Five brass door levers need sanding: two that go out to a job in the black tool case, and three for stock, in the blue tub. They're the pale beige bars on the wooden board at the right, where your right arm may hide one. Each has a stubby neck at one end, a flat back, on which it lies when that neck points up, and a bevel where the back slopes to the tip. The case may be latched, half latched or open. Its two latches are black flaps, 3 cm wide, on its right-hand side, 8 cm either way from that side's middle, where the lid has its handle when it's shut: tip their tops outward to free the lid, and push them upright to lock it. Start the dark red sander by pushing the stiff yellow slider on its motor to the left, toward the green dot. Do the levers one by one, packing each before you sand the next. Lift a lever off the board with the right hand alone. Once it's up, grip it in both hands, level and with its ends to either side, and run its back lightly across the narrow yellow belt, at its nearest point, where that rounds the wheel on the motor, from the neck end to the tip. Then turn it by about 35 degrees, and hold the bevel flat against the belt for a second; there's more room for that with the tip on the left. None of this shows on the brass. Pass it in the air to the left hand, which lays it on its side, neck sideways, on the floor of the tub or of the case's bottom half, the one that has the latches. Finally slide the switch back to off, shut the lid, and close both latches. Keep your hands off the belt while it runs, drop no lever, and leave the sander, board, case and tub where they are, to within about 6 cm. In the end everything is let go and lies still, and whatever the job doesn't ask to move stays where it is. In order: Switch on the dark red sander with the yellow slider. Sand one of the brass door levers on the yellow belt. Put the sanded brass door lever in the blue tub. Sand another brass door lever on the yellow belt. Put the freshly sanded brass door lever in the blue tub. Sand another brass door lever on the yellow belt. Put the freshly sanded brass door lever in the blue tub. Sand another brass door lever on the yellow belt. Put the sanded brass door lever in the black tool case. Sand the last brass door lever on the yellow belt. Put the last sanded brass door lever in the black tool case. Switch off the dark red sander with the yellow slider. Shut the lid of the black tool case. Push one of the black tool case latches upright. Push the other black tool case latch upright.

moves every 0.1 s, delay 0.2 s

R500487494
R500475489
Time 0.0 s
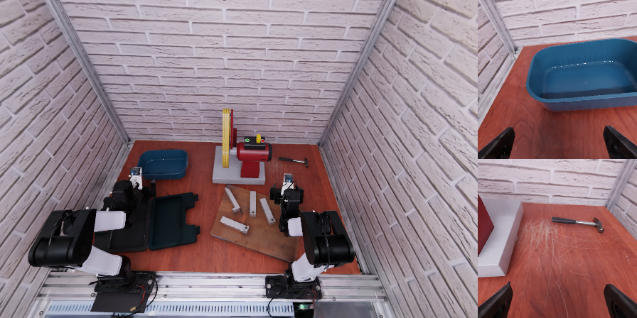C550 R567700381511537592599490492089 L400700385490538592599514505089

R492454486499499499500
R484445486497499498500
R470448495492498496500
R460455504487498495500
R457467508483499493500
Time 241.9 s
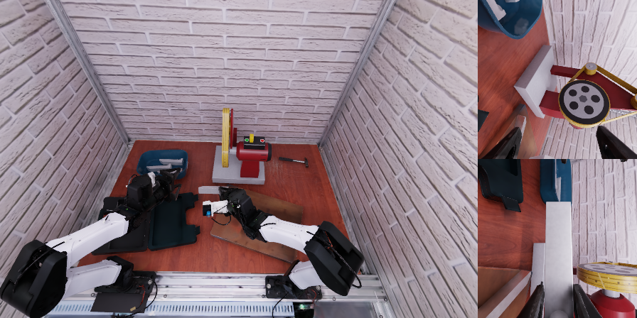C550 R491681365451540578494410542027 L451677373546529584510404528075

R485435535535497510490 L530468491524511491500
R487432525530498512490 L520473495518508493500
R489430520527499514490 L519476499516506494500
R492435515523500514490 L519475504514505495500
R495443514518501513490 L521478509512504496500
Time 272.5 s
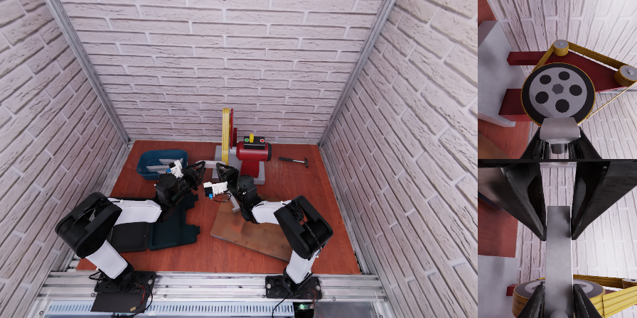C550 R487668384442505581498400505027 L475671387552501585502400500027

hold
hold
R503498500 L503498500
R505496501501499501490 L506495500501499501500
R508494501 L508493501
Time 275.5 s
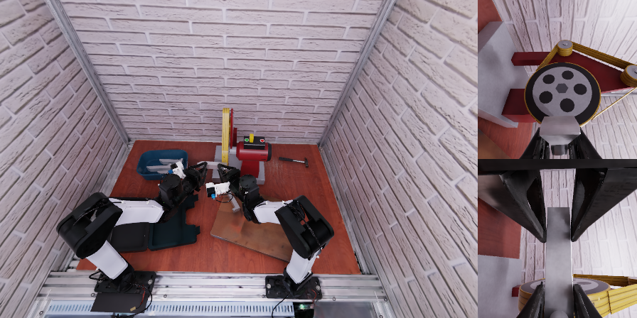C550 R489669384440506579500400508027 L476672386549505587505400503027

hold
hold
hold
hold
hold
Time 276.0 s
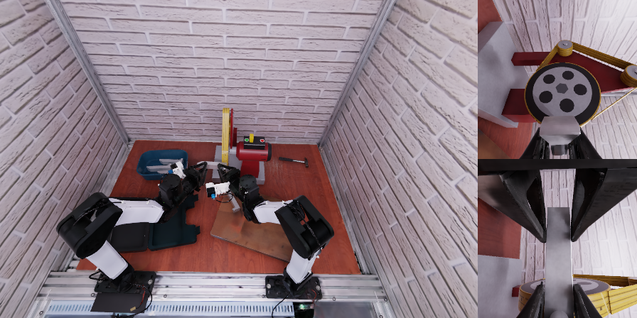C550 R489669384439506579500400508027 L476672386549505587505400503027

hold
hold
hold
hold
hold
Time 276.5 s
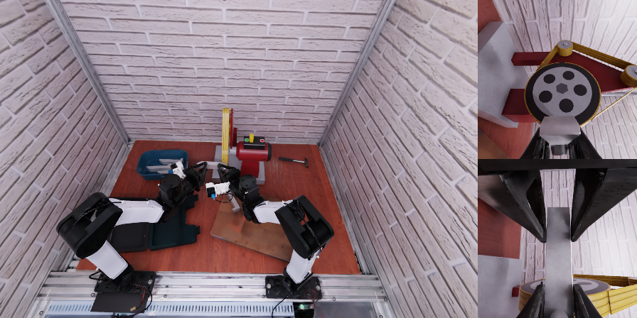C550 R489669384439506579500400508027 L476672386549505587505400503027

R501496500502500500490 L501496500502500500500
R502492500503501500490 L502493500503501500500
R503489500505501499490 L503489500505501499500
R504486501506501499490 L504486500506501499500
R508486500506501499490 L508486500506501499500
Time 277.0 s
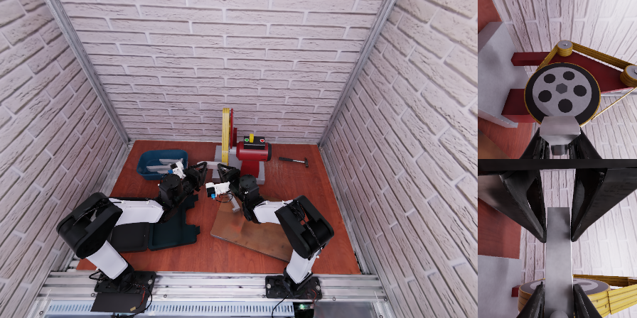C550 R489669384439506579500400508027 L476672386549504587505400502027

R512487500506501499490 L512487500506501499500
R515488500505501499490 L515487500505501499500
R519489499505501499490 L518489499504501499500
R500500500500500500490 L500500500500500500500
R500500500 L500500500
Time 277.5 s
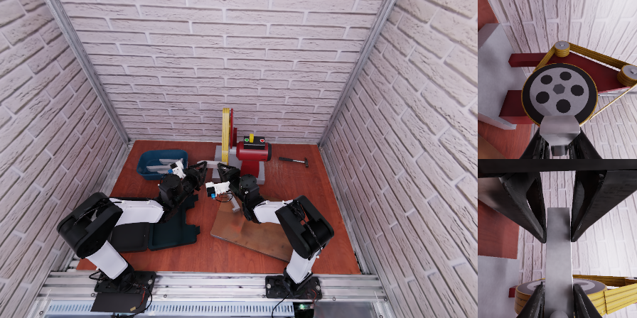C550 R489668384439505579500400506027 L476671387549503587505400501027

hold
hold
hold
hold
hold
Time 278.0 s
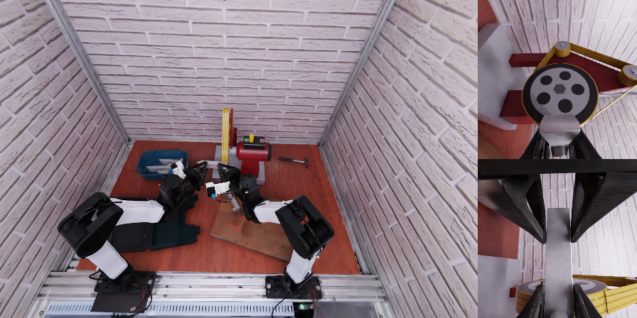C550 R489668384439505579500400507027 L477671387548503588505400501027

hold
hold
hold
hold
hold
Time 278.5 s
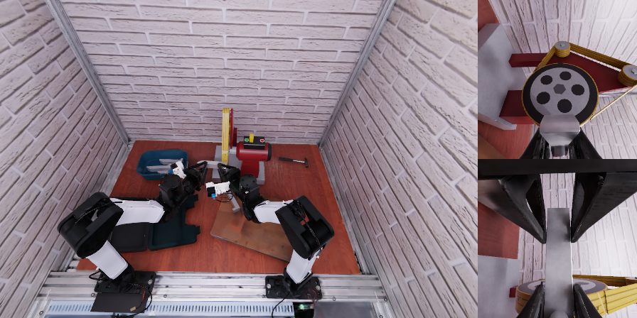C550 R489668384439505579500400507027 L477671387548503588505400501027

hold
hold
hold
hold
hold
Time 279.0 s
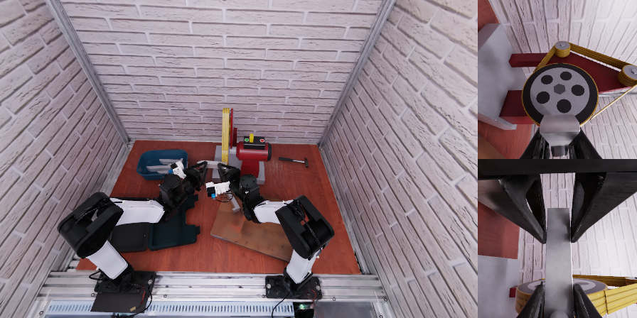C550 R489668385439505579500400507027 L477671387548503588505400501027

hold
hold
hold
hold
hold
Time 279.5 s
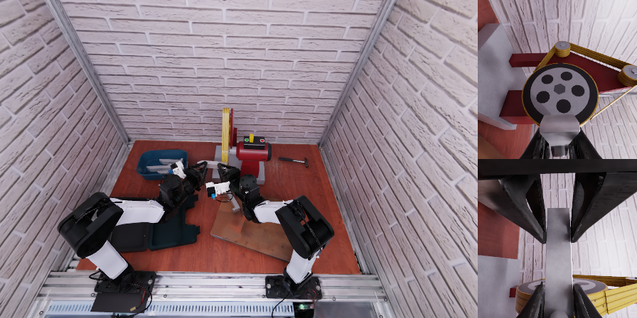C550 R489668384439506579500400507027 L477671387548503588505400501027

hold
hold
hold
hold
hold
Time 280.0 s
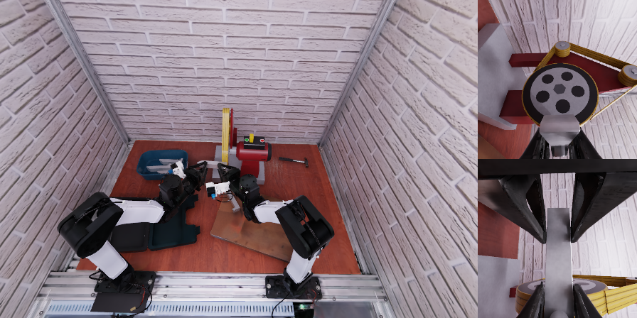C550 R489668384439505579500400507027 L477671387548503587505400501027

hold
hold
hold
hold
R502496500501501500490 L502497500502501500500
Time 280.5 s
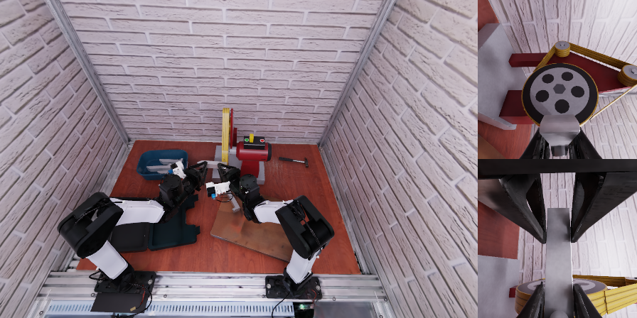C550 R489668384439505579500400506027 L477671387548503587505400501027

R503493500503502500490 L503493500503501500500
R505491500504502500490 L505491500504501500500
R507489499504502500490 L507489500505502500500
R510491499504502500490 L511491500504502500500
R514493499503502500490 L514492499503502500500
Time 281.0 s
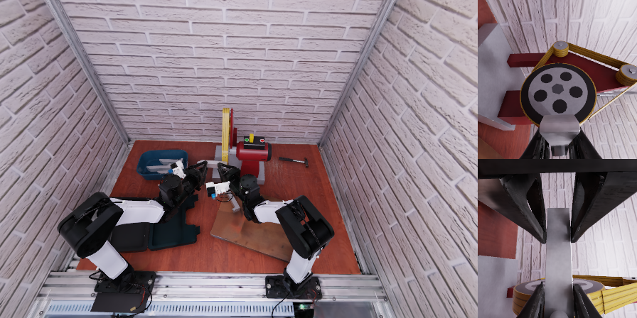C550 R489667384439504579499400505027 L477670387548502587504400499027

R517494498502503501490 L517493499503501500500
R519494498501503501490 L520493500503501500500
R520495499501503501490 L520494500
R520496499501503500490 L520495500
R519497499501503500490 L519496500
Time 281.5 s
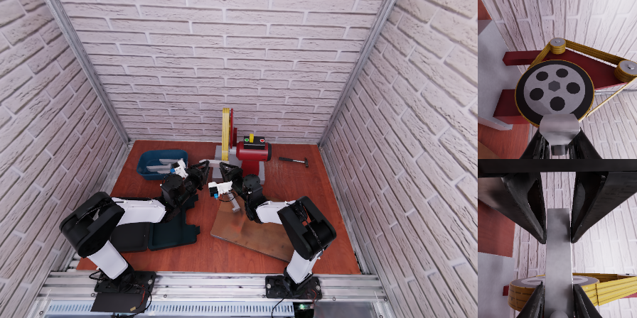C550 R491666384439502579499400503027 L479669386549500587504400498027

R520496499501503500490 L519495500
R520495499501503501490 L519494501
R520495499501504501490 L519494501
R520495499501504501490 L519494501
R500500500500500500490 L500500500500500500500
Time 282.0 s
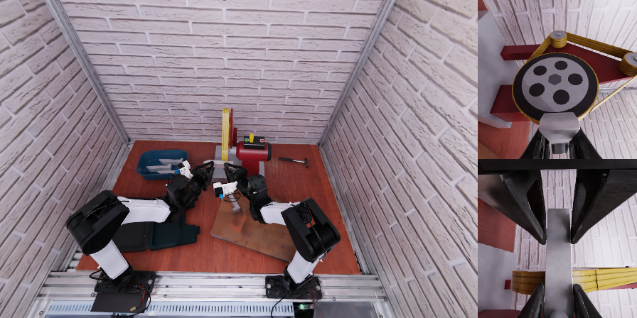C550 R496667384438503578499400503027 L484670386549501587505400498027

R500500500 L500500500
R498500500
hold
R498501500 L498502500
R498501500 L498502500
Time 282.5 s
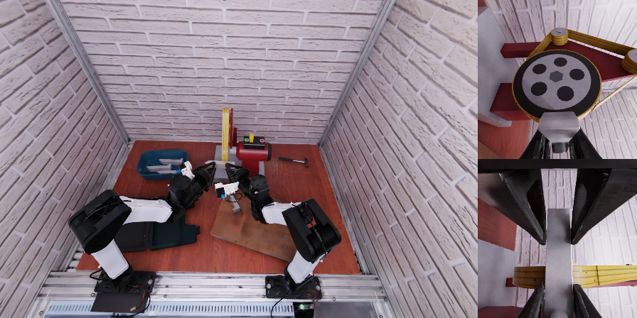C550 R497667384438503578498400503027 L485670386550501587505400499027

R498501500 L498502500
R498502501 L498502500
R498502501 L498502500
R499502501 L498502500
R499501500 L499502500
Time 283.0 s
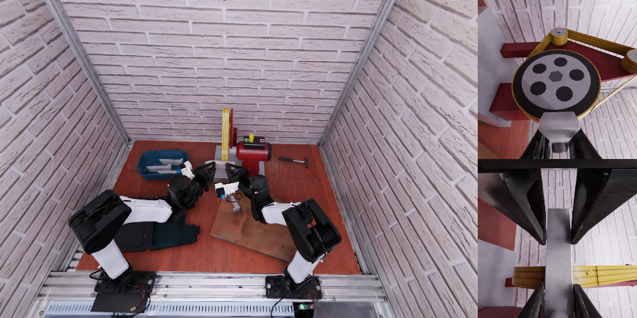C550 R497667384438503578498400503027 L485670386550501587505400499027

hold
hold
hold
hold
hold
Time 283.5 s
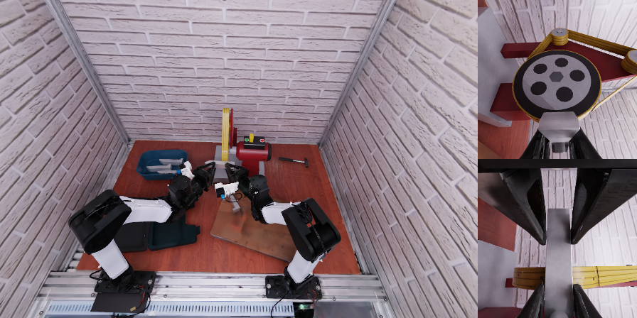C550 R497667384438503578498400503027 L485671386550501587505400499027

hold
hold
hold
hold
hold
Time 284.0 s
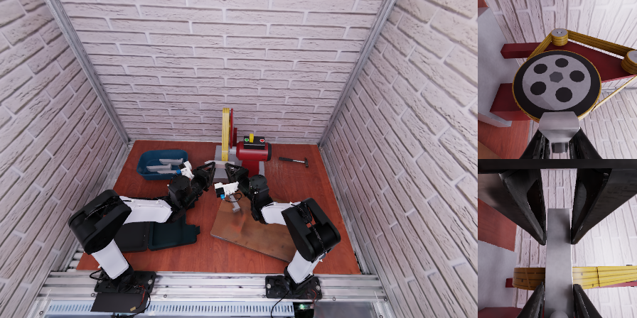C550 R496667384438503578499400503027 L485670386550501587505400499027

hold
hold
hold
hold
hold
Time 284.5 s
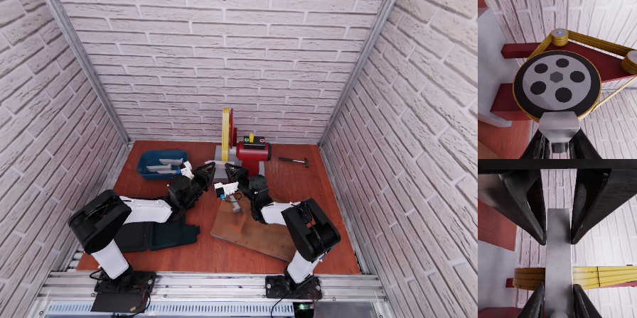C550 R496668384438503578499400503027 L485671386550501587505400499027

hold
hold
hold
hold
hold
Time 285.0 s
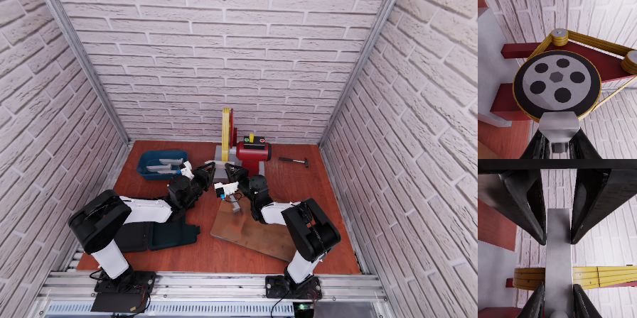C550 R496668384438503578499400503027 L485671386550501587505400499027

R502497500500503501490 L501498501500502501500
R503494500500506501490 L503494502501505502500
R507494500500506501490 L506494502501505502500
R511492500502506501490 L510491502502505502500
R500500500500500500490 L500500500500500500500
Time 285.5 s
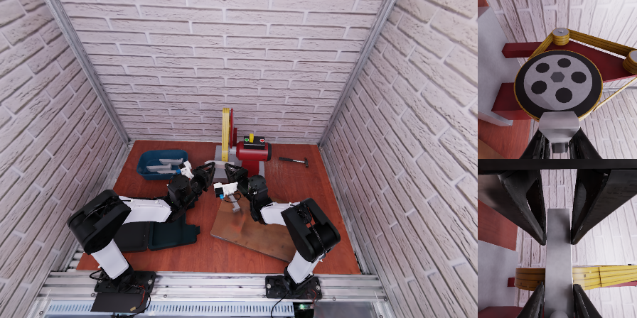C550 R496668384439504579499400505027 L485671386551502586505400500027

R500500500 L500500500
hold
hold
hold
hold
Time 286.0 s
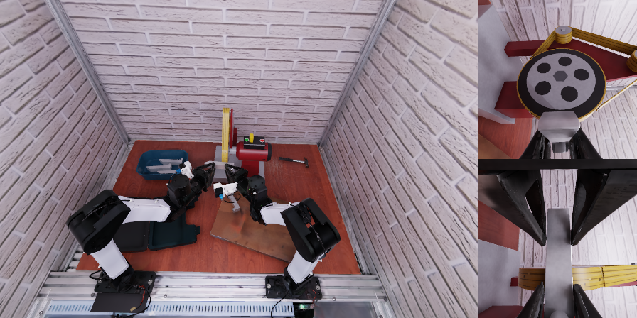C550 R496669384439505579500400506027 L485672386552504585506400501028

hold
hold
hold
hold
hold
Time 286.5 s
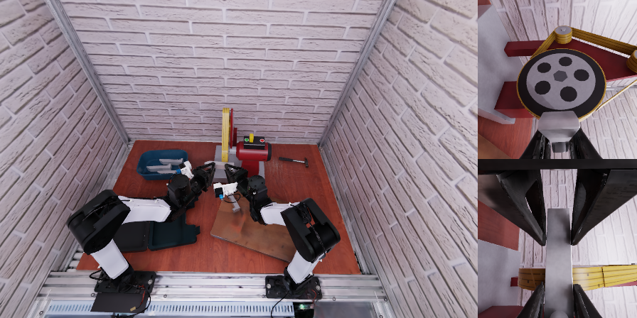C550 R496669384439505579500400506027 L485672386552504585506400501028

hold
hold
hold
hold
hold
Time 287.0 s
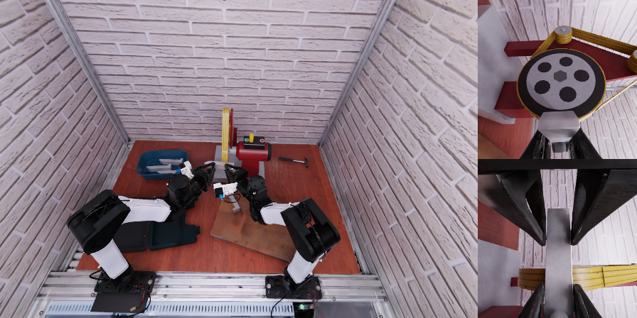C550 R496669384439505579500400506027 L485672386552504585506400500028

hold
hold
hold
hold
hold
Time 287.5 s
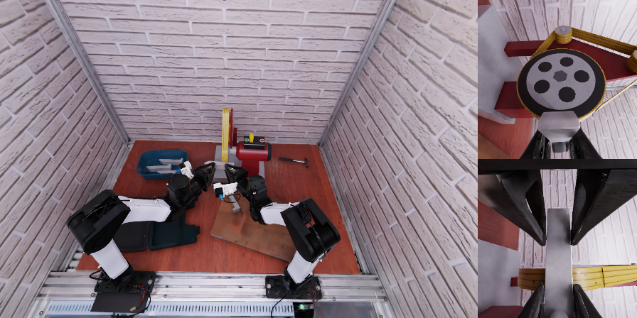C550 R496669384439505579500400506027 L485672386552504585506400500028

hold
hold
hold
hold
hold
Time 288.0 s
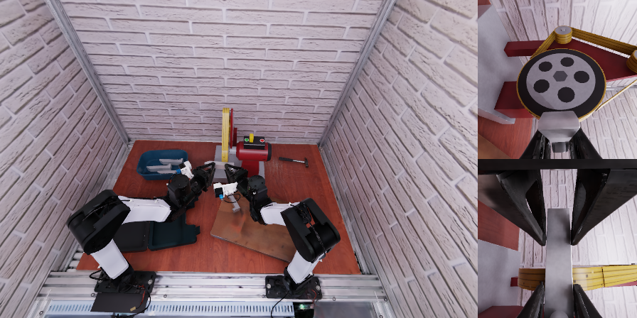C550 R496669384439505579500400506027 L485672386552504585506400500028

hold
hold
hold
hold
hold
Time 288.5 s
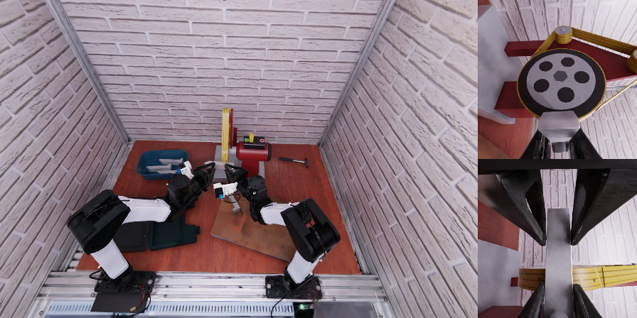C550 R496669384439505579500400506027 L485672386552504585506400501028

hold
R502496500502501500490 L501496501501501500500
R503492500503503500490 L502492501503503500500
R504489500504504499490 L504489502504504500500
R506486500505505499490 L505486502505505499500
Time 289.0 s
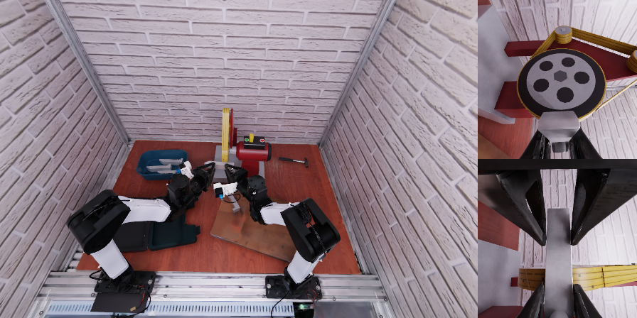C550 R496669384439505579500400506027 L485672386552504585506400501028

R510486500506504499490 L509486502505504499500
R514486500506503499490 L513485501505503499500
R517486500505503499490 L516486501505502499500
R520488499505502499490 L519487501505502499500
R522489499505502499490 L521489501504501499500
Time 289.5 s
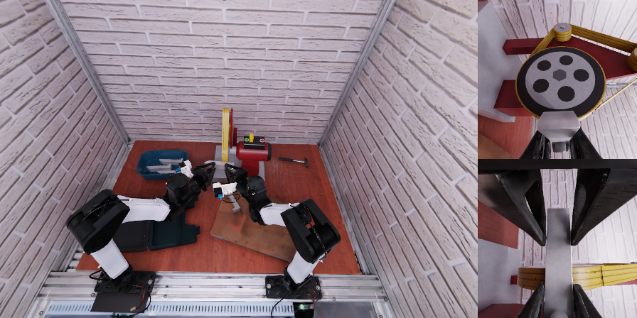C550 R496669384441505581499400506027 L485672386554503584506400500028

R523491499505502499490 L522490502504501499500
R523490500505502499490 L521489502504501499500
R500500500500500500490 L500500500500500500500
R500500500 L500500500
R498499500 L492500500
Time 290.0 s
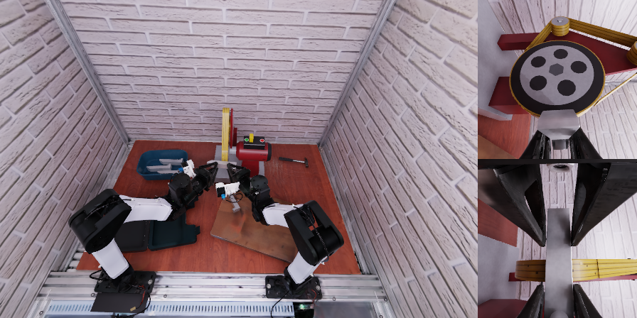C550 R499668384441505580499400505027 L488671385556502583506400499028

L494500500
L495501500
R503500500 L496501501
R503501501 L497502501
R503501500 L497502501
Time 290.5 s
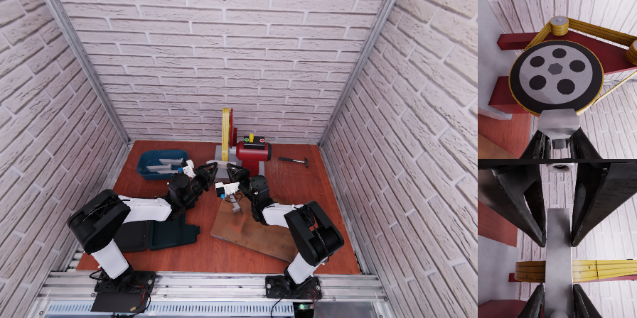C550 R498667384441505580499400505027 L488670385556502583506400499028

R503501500 L497501501
R503501500 L497502501
R503500500 L497502501
R502501500 L497502501
R502501500 L497502501
